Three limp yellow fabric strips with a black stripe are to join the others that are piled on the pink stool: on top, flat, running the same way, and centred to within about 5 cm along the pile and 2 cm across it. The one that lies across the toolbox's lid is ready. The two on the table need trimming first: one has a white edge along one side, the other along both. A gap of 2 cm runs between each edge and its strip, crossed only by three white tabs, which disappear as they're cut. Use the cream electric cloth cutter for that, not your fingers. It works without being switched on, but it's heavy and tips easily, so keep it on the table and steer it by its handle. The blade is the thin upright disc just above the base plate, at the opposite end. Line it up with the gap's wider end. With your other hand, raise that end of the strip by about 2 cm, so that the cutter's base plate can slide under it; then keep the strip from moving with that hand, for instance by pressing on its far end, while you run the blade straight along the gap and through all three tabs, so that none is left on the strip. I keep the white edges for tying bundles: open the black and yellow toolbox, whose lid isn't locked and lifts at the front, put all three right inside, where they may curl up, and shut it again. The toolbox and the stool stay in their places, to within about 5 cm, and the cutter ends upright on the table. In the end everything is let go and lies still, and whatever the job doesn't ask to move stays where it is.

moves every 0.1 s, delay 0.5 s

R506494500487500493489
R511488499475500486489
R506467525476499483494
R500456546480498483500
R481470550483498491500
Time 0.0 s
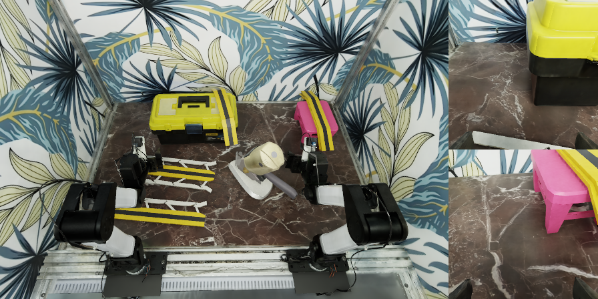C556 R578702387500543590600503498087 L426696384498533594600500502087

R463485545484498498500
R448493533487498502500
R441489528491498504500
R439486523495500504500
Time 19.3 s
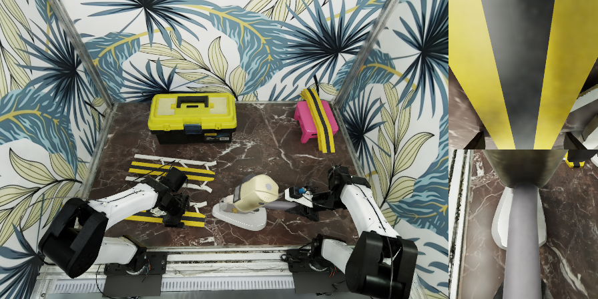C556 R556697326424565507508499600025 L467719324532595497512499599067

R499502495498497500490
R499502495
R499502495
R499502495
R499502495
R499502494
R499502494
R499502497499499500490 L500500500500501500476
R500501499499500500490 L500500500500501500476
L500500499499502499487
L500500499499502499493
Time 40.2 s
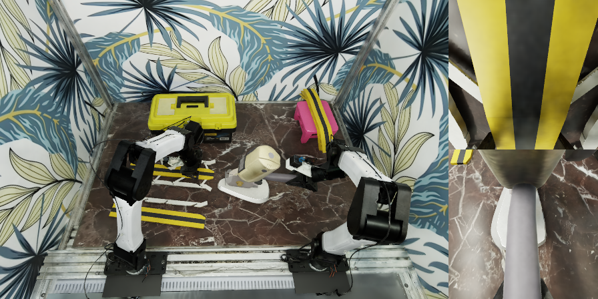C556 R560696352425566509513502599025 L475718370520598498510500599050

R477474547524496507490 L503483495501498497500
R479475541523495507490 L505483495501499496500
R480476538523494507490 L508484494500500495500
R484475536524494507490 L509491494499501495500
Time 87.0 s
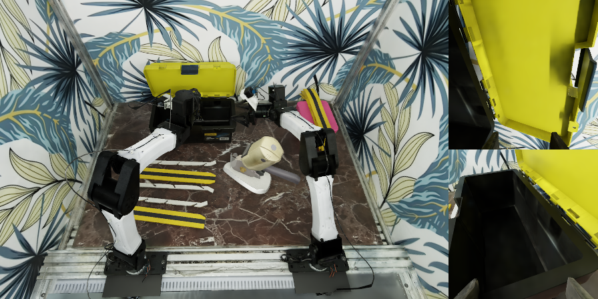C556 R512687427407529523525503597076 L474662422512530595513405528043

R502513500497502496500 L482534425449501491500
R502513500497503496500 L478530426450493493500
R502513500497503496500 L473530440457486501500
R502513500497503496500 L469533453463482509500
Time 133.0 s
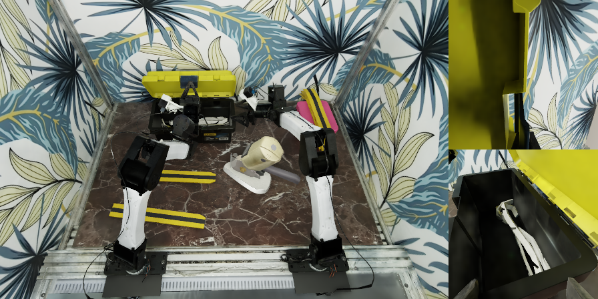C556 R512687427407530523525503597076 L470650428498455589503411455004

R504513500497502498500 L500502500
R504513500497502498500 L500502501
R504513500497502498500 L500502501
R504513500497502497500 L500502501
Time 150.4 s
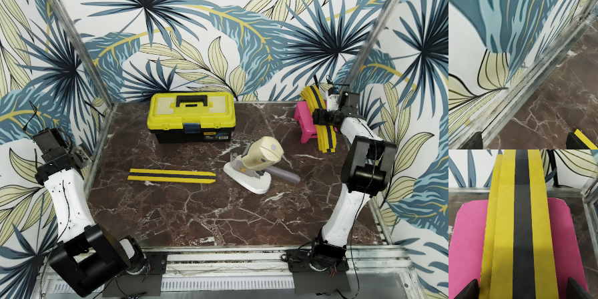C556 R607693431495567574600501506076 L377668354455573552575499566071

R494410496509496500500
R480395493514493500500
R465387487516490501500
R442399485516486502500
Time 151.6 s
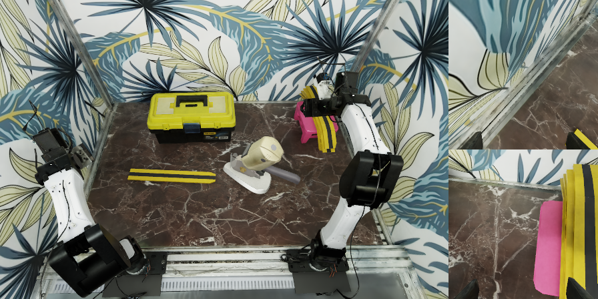C556 R578668416474573563595510528076 L377668354455573552575499566071

R415455491513478510500
R415458495513478509500
R415464498513479508500
R417474496512480505500
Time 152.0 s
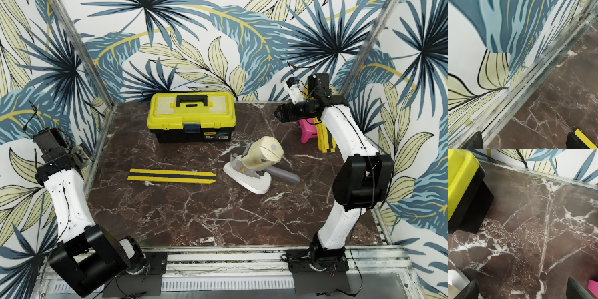C556 R551669409458574552586516548076 L377668354455573552575499566071

R419480493512481503500
R420482490514481502500
R422483489515481502500
R424487486516481502500
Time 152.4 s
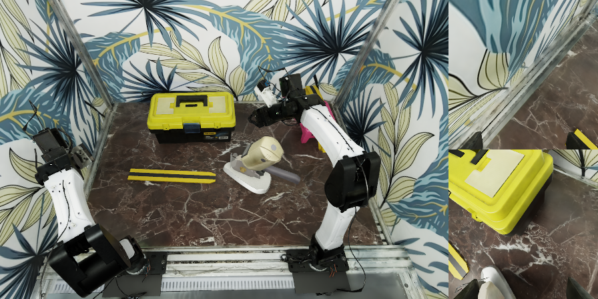C556 R525668402444572541573519566076 L377668354455573552575499566071

R424489485517481503500
R425492482517480505500
R423493481518479506500
R428492484518479509500
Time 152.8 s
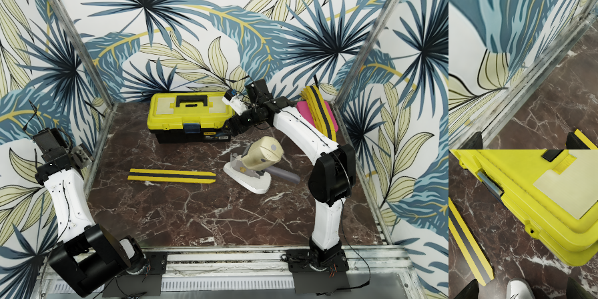C556 R501675393439575527558519580076 L377668354455573552575499566071

R433489487518480512500
R439490491517481515500
R440490494517481516500
R443497494516482517500
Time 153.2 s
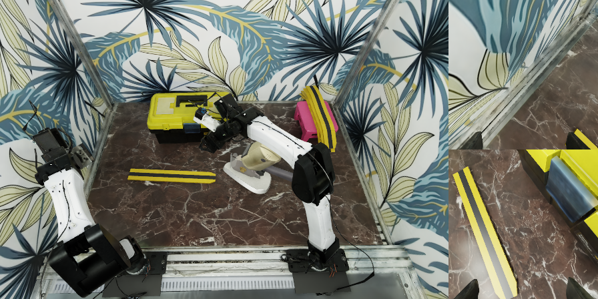C556 R480686381439578514540514591076 L377668354455573552575499566071

R444504492515482517500
R452505495514485517500
R460506498513487516500
R469504503511491515500
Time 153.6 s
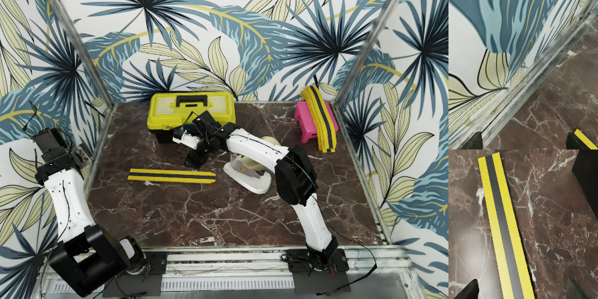C556 R467696373438578507524510597076 L377668354455573552575499566071

R474500506510494514500
R477494508509496514500
R478491508508497513500
R479488508507497512500
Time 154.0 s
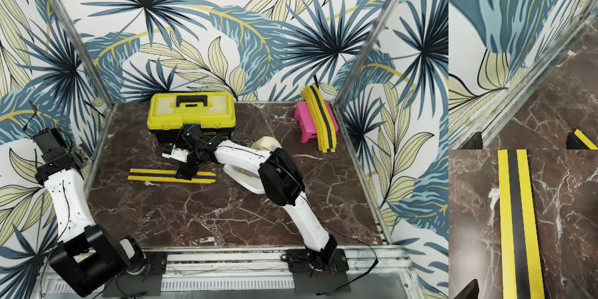C556 R457709367434576502509506599076 L377668354455573552575499566071

R482493505505498510500
R486496503504498509500
R488498501503498507500
R491501499501498505500
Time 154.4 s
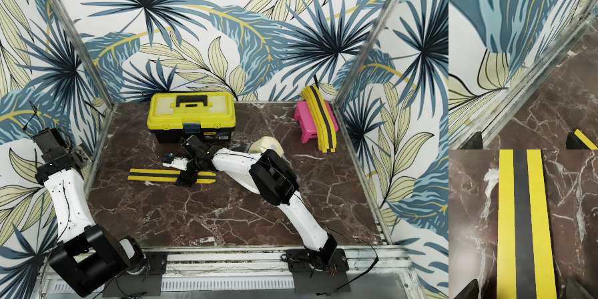C556 R455720367433574501506503600076 L377668354455573552575499566071

R493503497500498503500
R494503497499498503500
R494503497499498503500
R494503497499498503500
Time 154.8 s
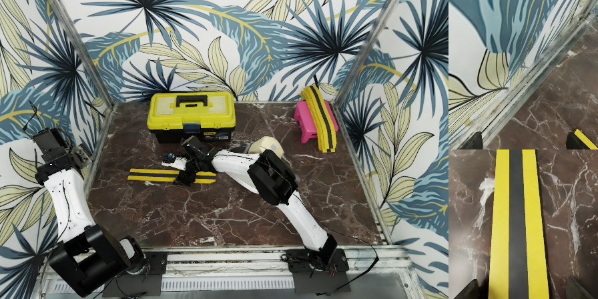C556 R453720368429571503505500600076 L377668354455573552575499566071

R495503497
R495503497
R495503497
R496503497
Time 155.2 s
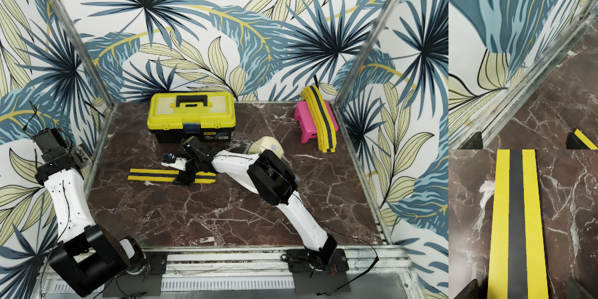C556 R452720368429570503505500600076 L377668354455573552575499566071

R497503497
R497503497
R498504497
R498503497
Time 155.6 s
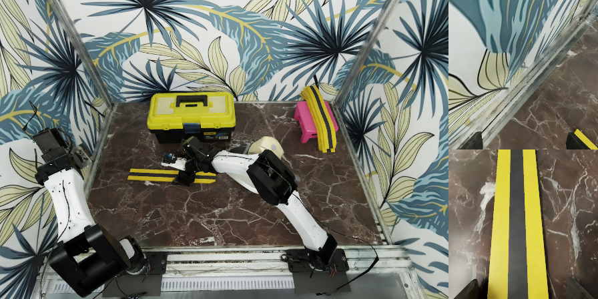C556 R452720368428569503504500600076 L377668354455573552575499566071

R499503497
R500503498
R500503498
R499503496499500500466
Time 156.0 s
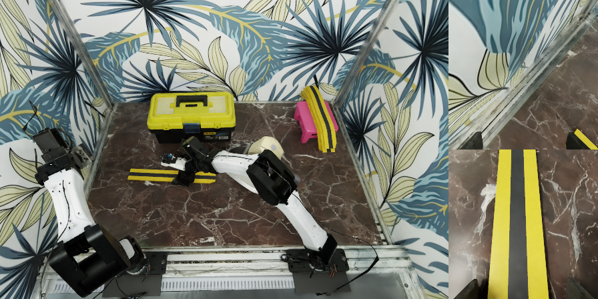C556 R451720368427568503504500600076 L377668354455573552575499566071

R499502495500501500466
R500503495499501499481
R501504495499500498493
R503506493498500497493
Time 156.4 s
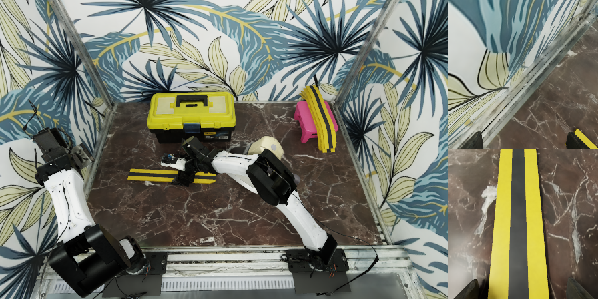C556 R451720368427568502503500600076 L377668354455573552575499566071

R504507492498500496493
R506501491497500495490
R508495489496500494490
R511476488495500493490
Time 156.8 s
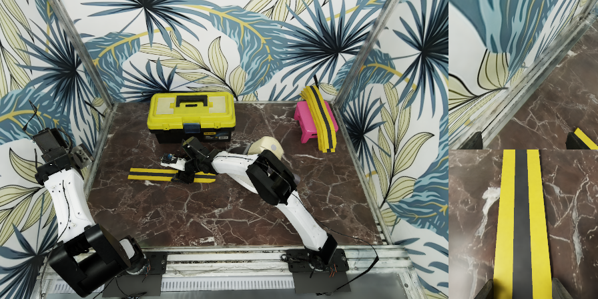C556 R451720368426567502503500600050 L377668354455573552575499566071

R514458486494500492490
R513432487494500494490
R508407491496500498490
R506384505501503507490
R505362518507506516490
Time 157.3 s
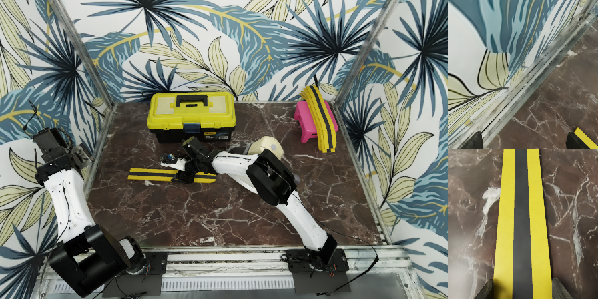C556 R451720367426568502503501600050 L377668354455573552575499566071

R512354524509507521490
R516353528509508522490
R520357530509508522490
R521362526509508521490
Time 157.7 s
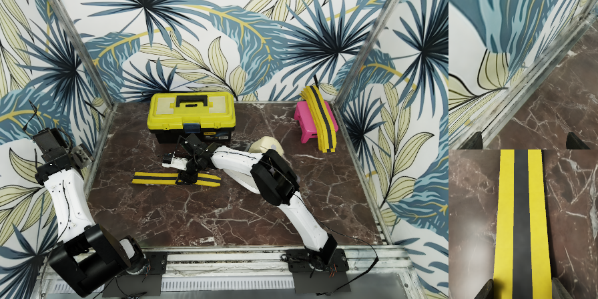C556 R457713363437578493504513599050 L377668354455573552575499566071

R524364523509507521490
R527363523510507522490
R536363534515512524504
R545370546519517524490
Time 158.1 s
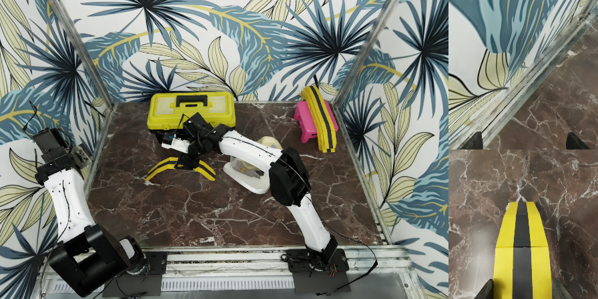C556 R461685370430571499511512599050 L377668354455573552575499566071

R557392552518524521493
R565397553520528520493
R571406550521530518493
R575405547523530518490
